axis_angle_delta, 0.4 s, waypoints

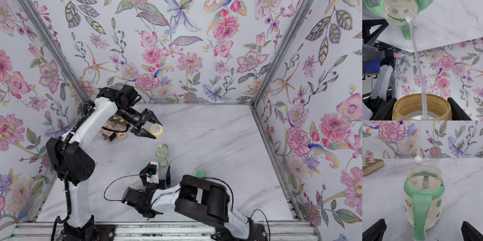R 258 39 74, 98 -16 -15, -16 -99 2, 90. L 347 42 242, -21 -80 -57, 93 -33 13, 60. Camera -62 -63 798, 64 0 -77, 0 -100 0

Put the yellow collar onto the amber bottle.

right position: 0.0 0.0 0.0; rotation: -0.98 0.17 0.09 0.2; gripper: 9.0
left position: -1.5 -0.2 1.5; rotation: -0.21 0.85 0.48 10.5; gripper: 4.9
